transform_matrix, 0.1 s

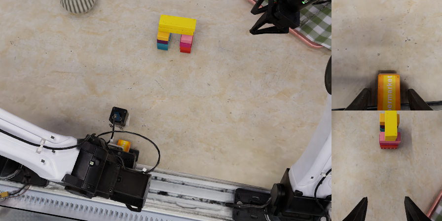R 394 -196 148, 1 55 -83, 100 0 1, 52. L 71 62 17, 53 -6 -84, -9 -100 1, 53. Camera -111 -66 717, 40 6 -92, 17 -99 1
right matrix: -0.011 1.000 0.009 0.394 0.834 0.004 0.552 -0.196 0.552 0.013 -0.834 0.148; gripper: 0.052
left matrix: 0.842 -0.088 0.532 0.071 -0.067 -0.996 -0.058 0.062 0.535 0.013 -0.845 0.017; gripper: 0.053

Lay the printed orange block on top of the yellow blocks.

right matrix: -0.007 1.000 0.004 0.390 0.832 0.003 0.555 -0.196 0.555 0.007 -0.832 0.152; gripper: 0.054
left matrix: 0.842 -0.089 0.532 0.071 -0.069 -0.996 -0.057 0.063 0.535 0.011 -0.845 0.017; gripper: 0.054
